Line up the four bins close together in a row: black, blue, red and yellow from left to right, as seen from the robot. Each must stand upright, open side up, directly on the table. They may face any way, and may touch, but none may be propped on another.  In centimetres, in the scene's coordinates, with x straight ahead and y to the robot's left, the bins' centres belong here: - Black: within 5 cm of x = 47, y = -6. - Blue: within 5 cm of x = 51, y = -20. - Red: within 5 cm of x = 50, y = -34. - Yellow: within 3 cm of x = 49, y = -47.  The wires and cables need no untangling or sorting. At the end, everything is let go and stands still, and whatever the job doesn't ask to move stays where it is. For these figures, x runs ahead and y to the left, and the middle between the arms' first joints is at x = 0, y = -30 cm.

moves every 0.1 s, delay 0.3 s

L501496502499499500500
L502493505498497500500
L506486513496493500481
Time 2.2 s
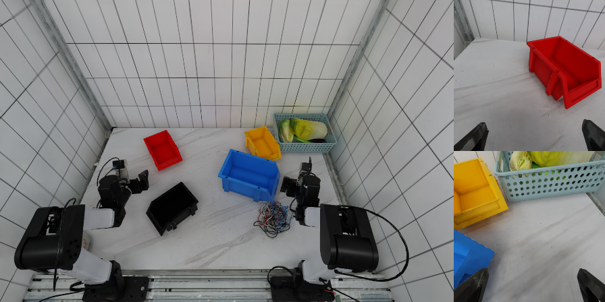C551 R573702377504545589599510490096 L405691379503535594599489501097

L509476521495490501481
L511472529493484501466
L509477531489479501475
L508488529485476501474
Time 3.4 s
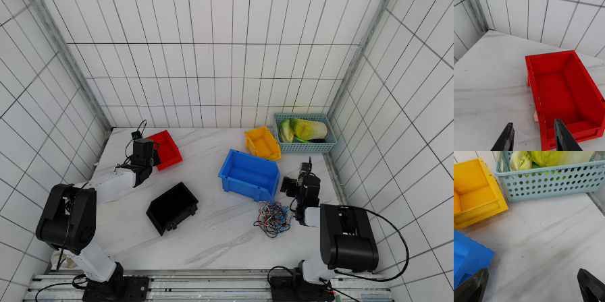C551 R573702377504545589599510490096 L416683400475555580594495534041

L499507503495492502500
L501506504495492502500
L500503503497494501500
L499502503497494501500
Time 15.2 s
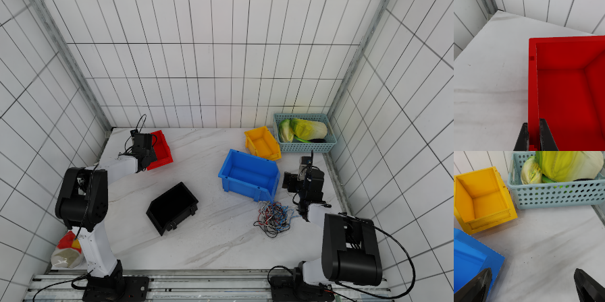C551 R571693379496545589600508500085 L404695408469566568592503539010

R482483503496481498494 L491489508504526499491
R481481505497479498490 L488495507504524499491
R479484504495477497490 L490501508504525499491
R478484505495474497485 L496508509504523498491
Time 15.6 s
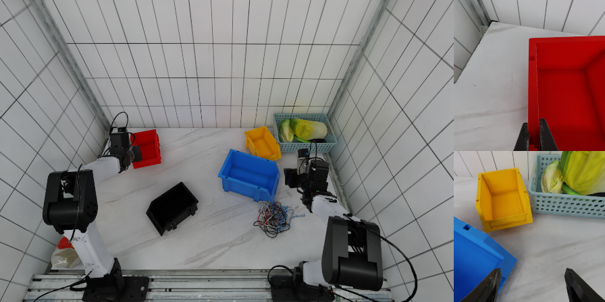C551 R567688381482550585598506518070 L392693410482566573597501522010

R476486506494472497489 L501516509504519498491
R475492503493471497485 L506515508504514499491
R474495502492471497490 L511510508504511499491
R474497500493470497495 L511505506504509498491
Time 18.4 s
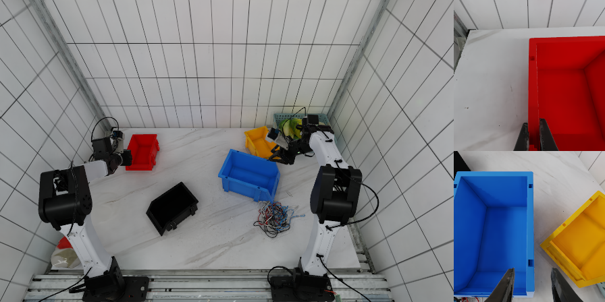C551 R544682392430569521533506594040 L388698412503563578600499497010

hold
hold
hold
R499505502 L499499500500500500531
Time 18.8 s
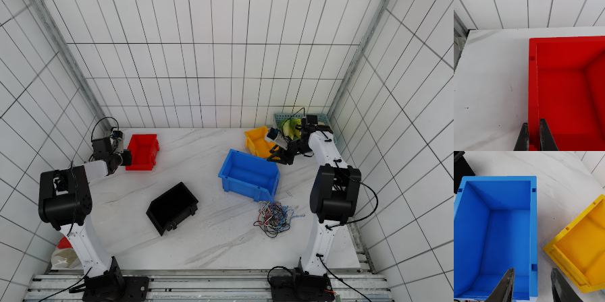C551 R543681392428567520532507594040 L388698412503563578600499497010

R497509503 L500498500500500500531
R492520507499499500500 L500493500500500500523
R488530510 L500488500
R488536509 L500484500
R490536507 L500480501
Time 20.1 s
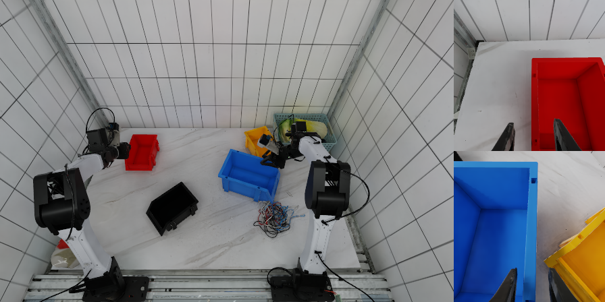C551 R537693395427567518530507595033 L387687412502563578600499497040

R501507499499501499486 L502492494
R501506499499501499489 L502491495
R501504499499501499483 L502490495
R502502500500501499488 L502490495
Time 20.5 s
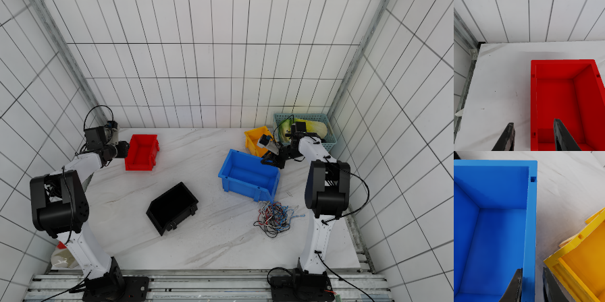C551 R537694395427567518530507595020 L387685411503563577600499497040

R502499500500501499490 L501491496
R502496500500501499490 L501495497
R502491499500501499490 L501501498
R502486499 L501505498
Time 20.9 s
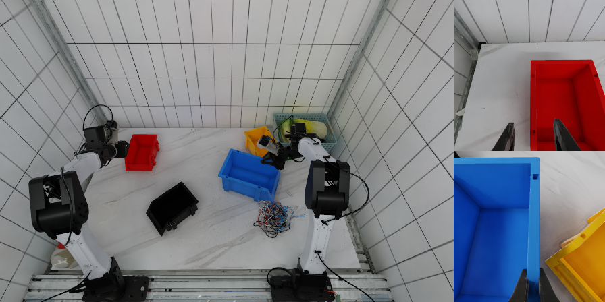C551 R537695395427567518530508595011 L388683411502563578600499497040

R502483499 L501505498
R502480500 L500503499
R501477501
R501475501
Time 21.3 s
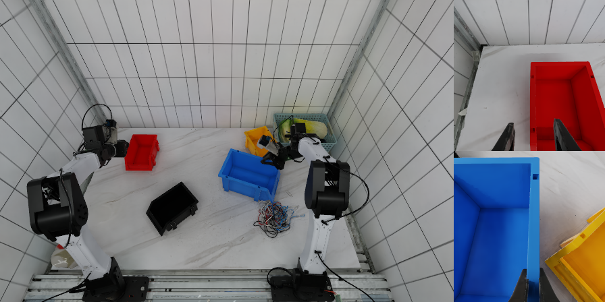C551 R537695395428567518530508595011 L388682410502562578600499497040

R500474500
R499473500
R498473501
R497473501502499502490
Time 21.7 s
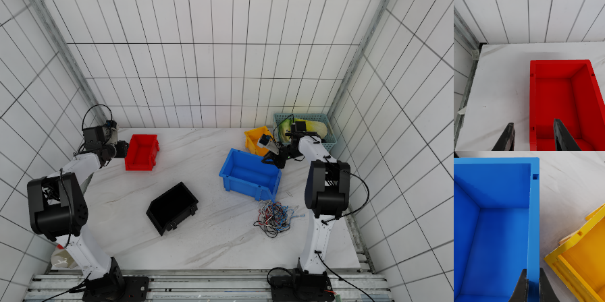C551 R538694395429569518531508595011 L388682410503563578600499497040

R497475501503499502490
R497477501503499503490
R497481500502499503490
R497480500503499503490
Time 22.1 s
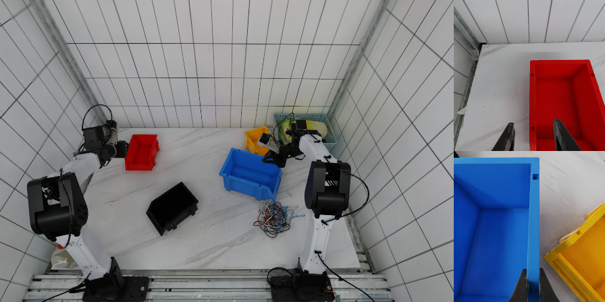C551 R538692395430569517531508595011 L388682410503563578600499497040

R497480501503499503490
R497482501503499503490
R497484501503499502490
R497487499502499502490
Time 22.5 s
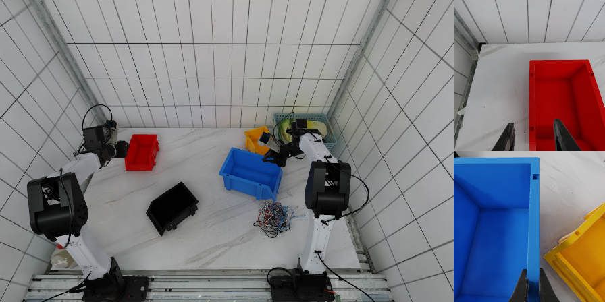C551 R538691395430570517531509595011 L388682410503563578600499497040

R497489499502499502490
R497491499
R498492500
R499493500
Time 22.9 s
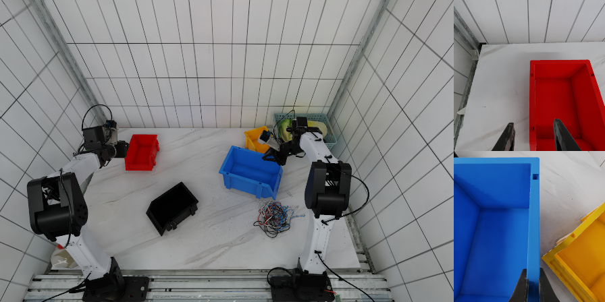C551 R538689395430569517531508595011 L388682410503563578600499497040

R500496500
R500500500
hold
R500502501
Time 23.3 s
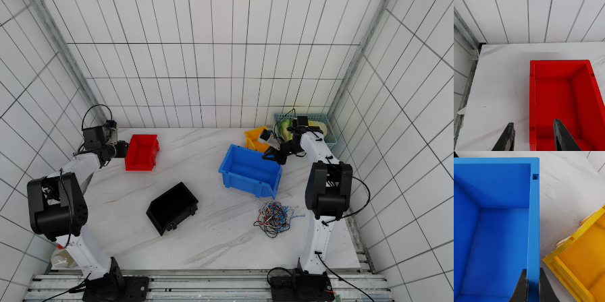C551 R538687395428568518531508595011 L388682410503563578600499497040

R500502500
R500502500
R500502500
R501502500
R500502500
R500502500
hold
R498502501500503500490 L501500501
R495502502500504500490 L502500500
R486502504500510500490 L505500500
R480501506499516500490 L507500500
R473500511499522499490 L511500499
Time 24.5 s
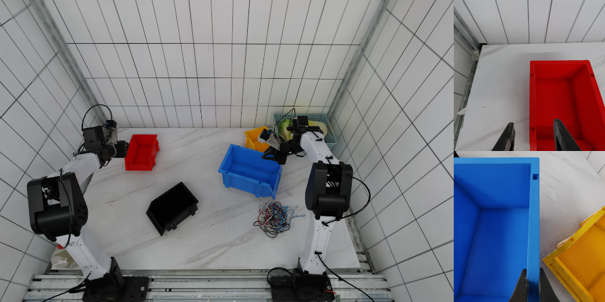C551 R537687395428567518530507595011 L388682410503563578600499497040

R471498519501528499490 L513500498
R471498526502532498490 L519501497
R473498531502535499490 L522500496
R473497535503536499490 L524497496
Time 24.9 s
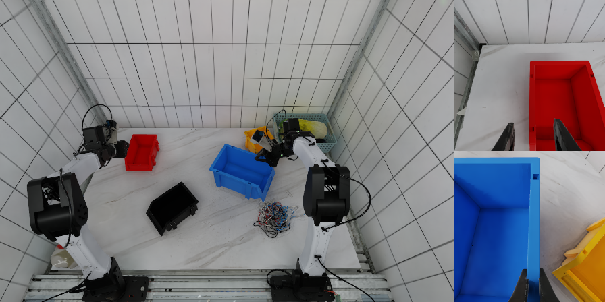C551 R528687394430568523540510591011 L388682410503563578600499497040

R474496536504538499490 L524493496
R473495534505538499490 L525490496503498500500
R473496532505539499490 L525489496503498500500
R486496530505531500490 L517490497503498500500
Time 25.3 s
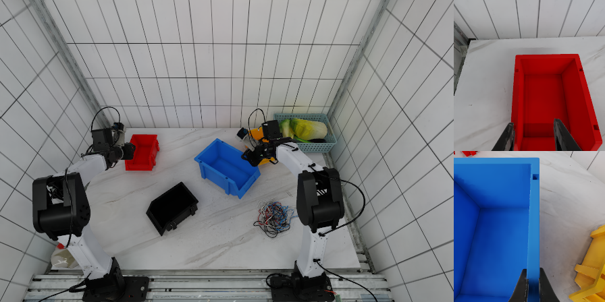C551 R515688397439570537560510579011 L395686409504565576600498496040

R486496531506531500490 L515491497502498501500
R481498531507532500490 L514493497502497501500
R486500530507529499490 L513492497502497501500
R477500523507528500490 L514493497502498501500
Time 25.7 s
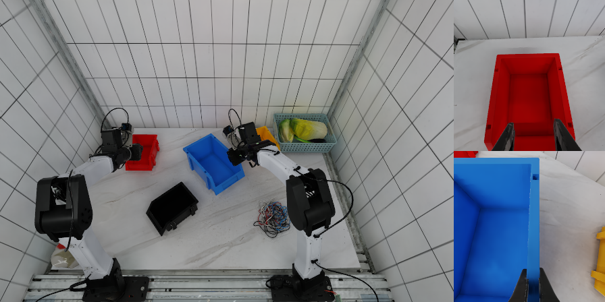C551 R502687398452572549577509563011 L403685408506564577600497495040

R474499519506529500490 L513492497502498501500
R479498519506528499490 L511492496502498501500
R477498514506528499490 L511493496502498501500
R478501508506529499490 L510493497503498501500
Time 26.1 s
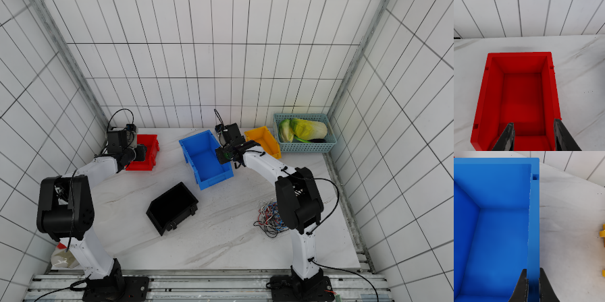C551 R493688401463572558588507547011 L407686408505564576600498495040

R480502508506529498490 L509493497503498501500
R482508506506527498490 L508493497503498501500
R488511505506524498490 L507492498502498501500
R495512506506522498490 L506491498502498501500
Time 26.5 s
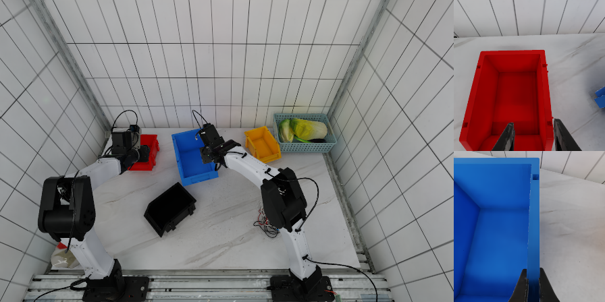C551 R481686400474572564595506531011 L410687407505564576600498495040

R500511509506520498490 L505491498
R502510512507517498490 L505492498
R504509514508514499490 L505492498
R506510514508512498490 L504493498
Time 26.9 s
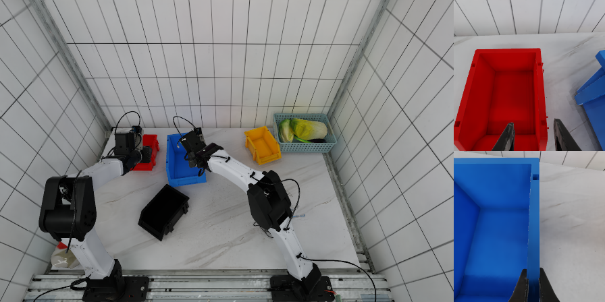C551 R472689396484573566598505518011 L412688407505564577600498496040

R505510515508511498490 L504493497
R505512515508510498490 L503494497
R505514515508509497490 L504494497
R506516515508509497490 L504493498
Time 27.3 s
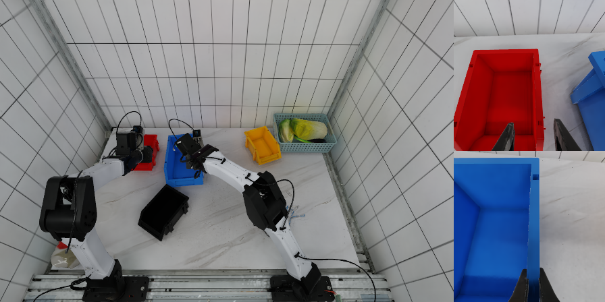C551 R471691395487573567599506512011 L413688407504564577600498496040

R506516515508508497490 L503493498
R507516514507508496490 L502493498
R507515513507508496490 L502493498
R508514513507508496490 L502493498
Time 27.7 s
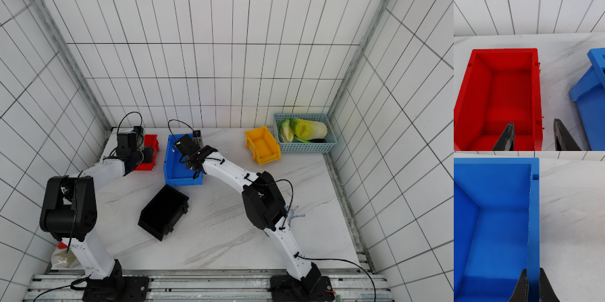C551 R471692396488573568599507511011 L413688407504564577600498496040

R508514513507508496490 L502494498
R508514513507508496490 L501494499
R508513511506507496490 L499497499
R509510507504505495490
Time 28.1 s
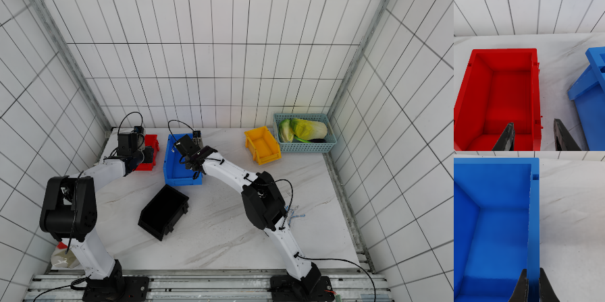C551 R471692396488572568599507510011 L414687407504564577600499496040

R509507504502504495490
R508505501500502496490
R507504499499501496490
R506503498499500497490
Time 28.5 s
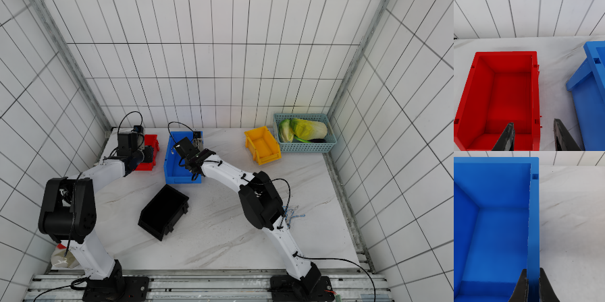C551 R471694399491568573600506506011 L414686407503563578600499497040

R505504498498500497490
R505503498498500497490
R504503498498500497490
R504503497498500497490
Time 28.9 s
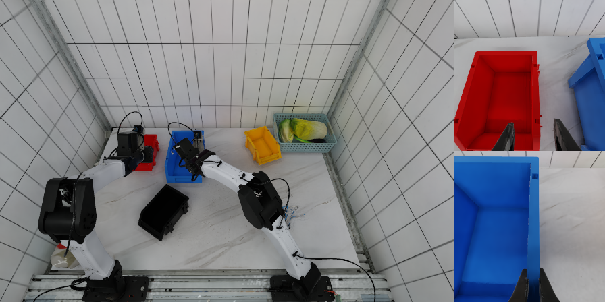C551 R471695400493567574600505504011 L414686407503563578600499497040

R503503497498499497490
R503502498
R503502498
R502502498
R501502498
R502502498
R501502499
R501502499
R500502498
R500502498
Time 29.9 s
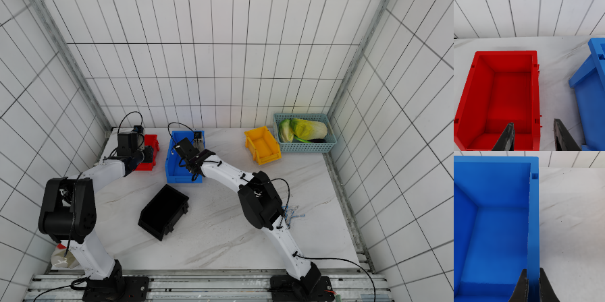C551 R472695399494567574600505504011 L414686407503563578600499497040

R500502498
R500502499
R500502499
R500502499
R500501499499500500530 L501504502
R500500499499500500530 L502508504
R498493501501500502522 L504518509
R491478508505502508500 L506529514
R488469511507503511500 L506538514
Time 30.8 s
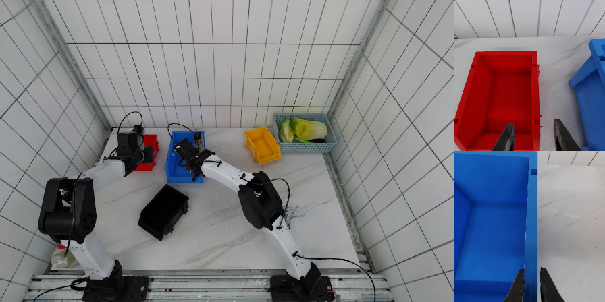C551 R474696398497570571600499505028 L414686407503563578600499497040

R486463512508503512500 L504539513
R486453513509504513500 L502527511
R486445513509504513500 L501518509
R488443513509504513500 L501512507501500499494
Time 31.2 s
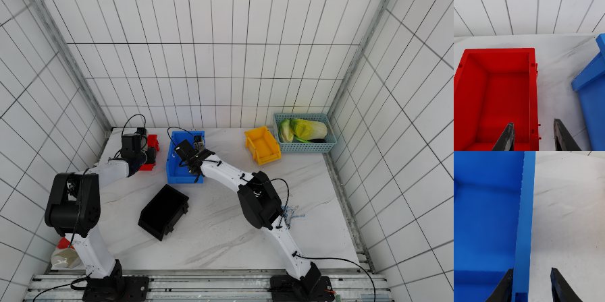C551 R476698395501574567599492508040 L415693409503563578600499496040

R491447511509504513500 L501511505500500500494
R506459504507504511500 L501511503499500500491
R519463498507504511500 L500513501498499500494
R515461500508504513500 L501513501
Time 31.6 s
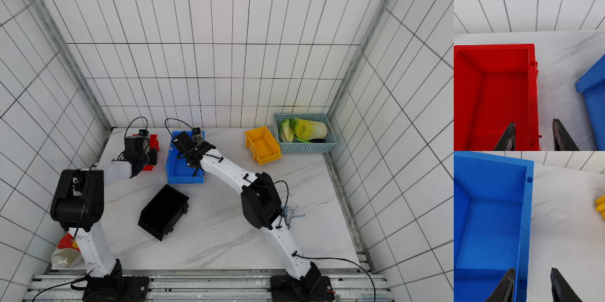C551 R475687396499573568599494508040 L415696411504562579600499496036

R519453501510504515500 L501514501498500500493
R518453503512503517500 L500512500498500500494
R523457498512503517500 L500506500
R523453500513503519500 L501501500500500500489
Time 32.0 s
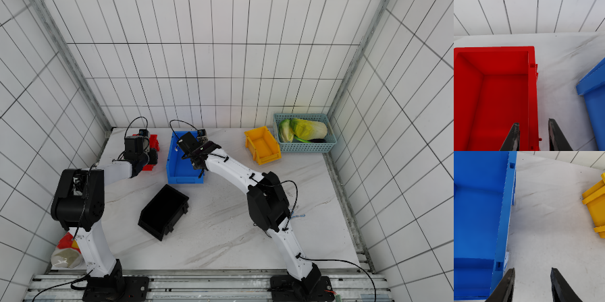C551 R483687392504576565599489508040 L415696412504561579600499496027

R521451503515502520500 L501499501500500500489
R520453504515502520500 L500499500500500500494
R521457503515502519500 L501500500500500500488
R521459503515502519500 L501500500500500500488
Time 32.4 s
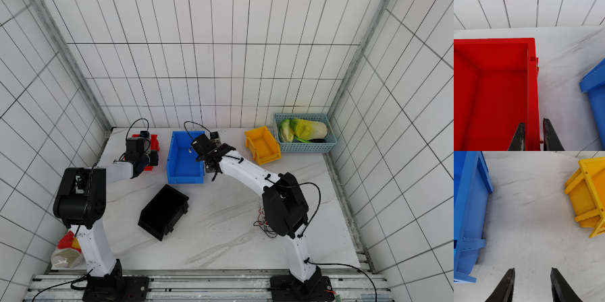C551 R497686387506577563599487507040 L415699412503563578600499497015

R521461502515502518500 L501500500500500500491
R521461502515501518500 L500497500500500500491
R521461503516501517500 L500494500500500500491
R522463503516501517500 L500492500
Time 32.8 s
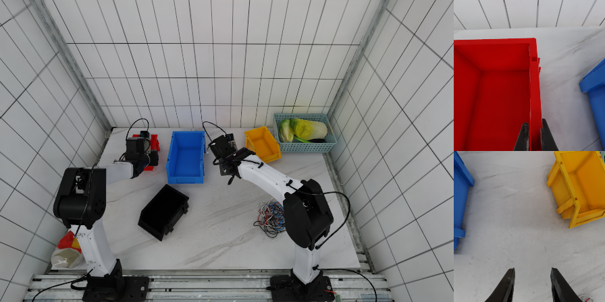C551 R510684382505578563599489506040 L415699412503562578600499497010

R522463503516501517500 L500485500
R523464503516501516500 L500478500
R522465503516501516500 L500472500
R523466503516500515500 L500467500
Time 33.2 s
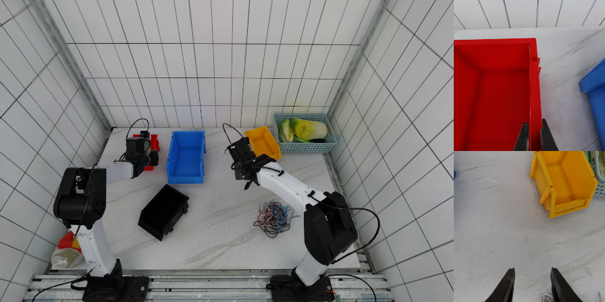C551 R523683376504578563599490506040 L415699412503563578600499497010

R524467503516500514500 L500463500
R524467504516500514500 L500459501503500500491
R522467505516499513500 L500460503504500500491
R518467506516499512500 L500463503505500500491
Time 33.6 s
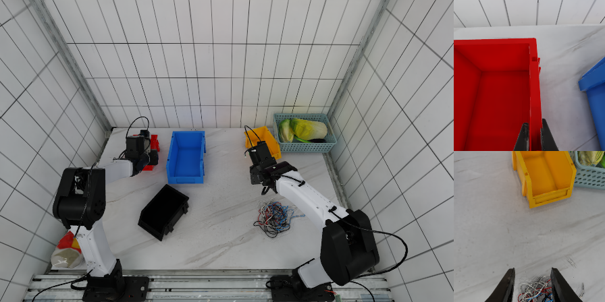C551 R537682371503578562600493504040 L415698412503565576600499497010

R513468508516499512500 L500467503505500500491
R506469510517499511500 L500470503505500500491
R504470511516499510500 L500470504505500500491
R502470512516499510500 L500469505506500500491
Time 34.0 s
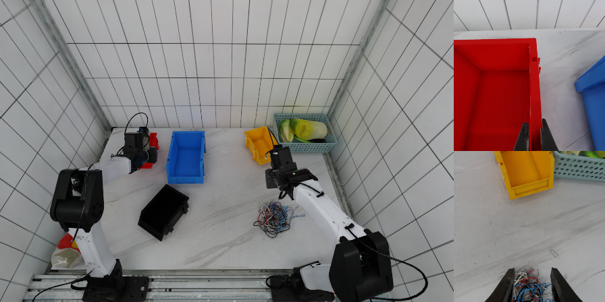C551 R549682367501578562600496504040 L416694411503566575600499497010

R502469514517500510500 L500469505507500500491
R500470514517500510500 L500469505507500500491
R499470514517500509500 L499470505506500500491
R497469516517500509500 L499472505506500500491
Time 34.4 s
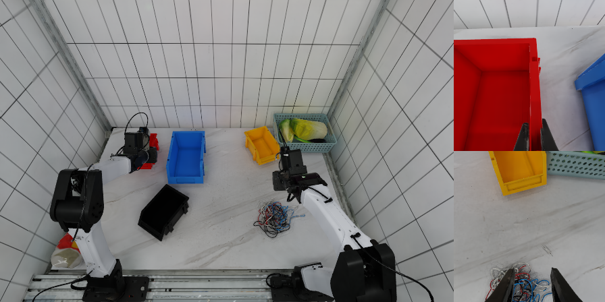C551 R554682364500579562600497504040 L416694411503567574600499497010

R498468516517501509500 L499481504504500500491
R499468516517501509500 L499494501
R499469516517502508500 L499504499
R497470516517501508500 L499506499
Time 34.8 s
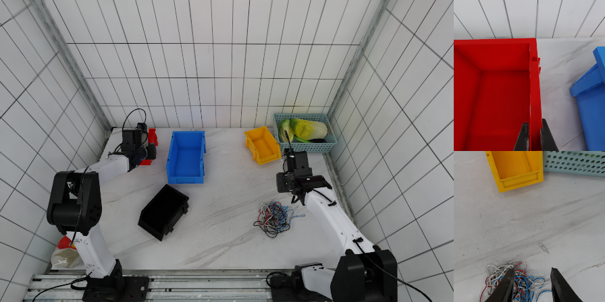C551 R556682363499579562600498505040 L416687412503563578600499497010

R494470517516501508500 L499506499
R494470517516501508500 L499505499
R493469518517502508500 L499505499
R494469518517502508500 L500505499
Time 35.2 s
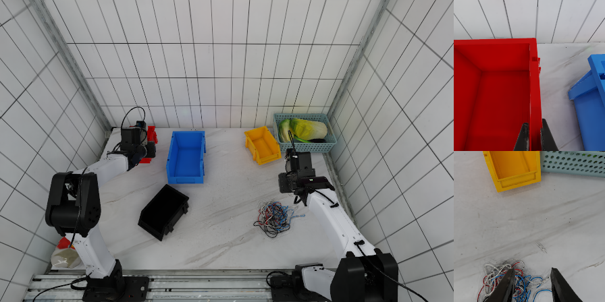C551 R558682362498579562600498505040 L416685412503562578600499497010

R494471518516502507500 L500505500
R496477517513502506500 L500505500
R497484515510502504500 L499505500
R498489512507502503500 L500505500
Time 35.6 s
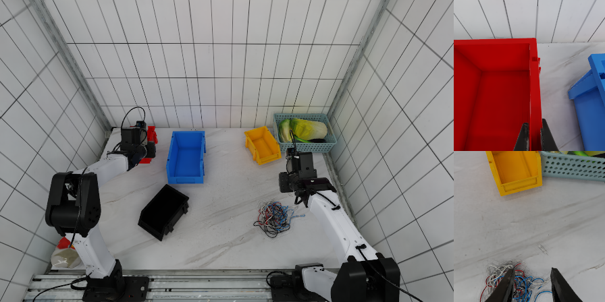C551 R557679363496576565600500506040 L416685412503562578600499497010

R499491509505501502500 L500504500
R500495505503500500500 L500504500
R500497503 L500504500
L500504500
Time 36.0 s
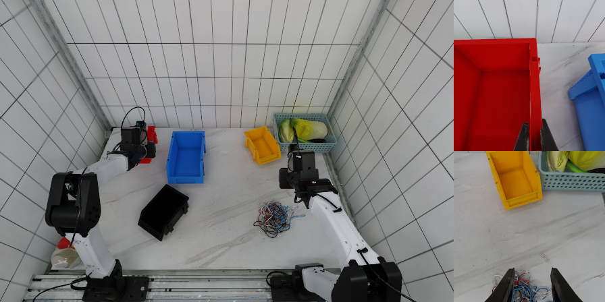C551 R556675366494570571600504504040 L416685412503562578600499497010

L500503500
hold
hold
hold
